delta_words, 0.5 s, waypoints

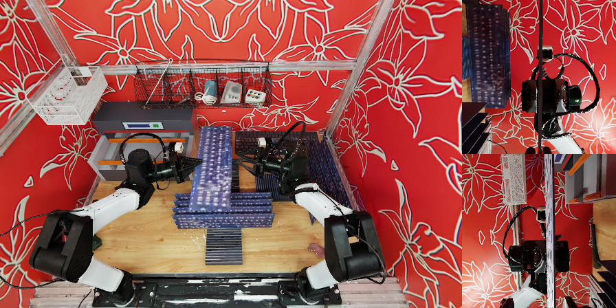R 25 591 479, -96 1 30, 0 100 -3, 36. L -121 604 472, 95 0 30, 0 -100 1, 2. Camera 873, -1 76 64, 100 2 0

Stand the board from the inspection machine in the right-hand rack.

R left 45 up 3 near 2 tipaway 2 open 1 L left 1 up 8 away 3 tipaway 1 close 2
